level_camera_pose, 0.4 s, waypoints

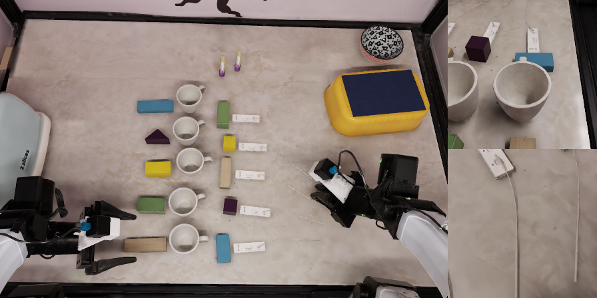R 234 801 247, -57 72 39, 55 -2 84, 15. L -159 742 134, 90 43 7, 8 1 -100, 71. Camera 852, 3 92 40, 100 -3 0
R558700312443572539555498584015 L460686283590543507508501400071

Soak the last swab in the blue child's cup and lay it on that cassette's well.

R557671312439575528543501590050 L460686283590542508508501400071
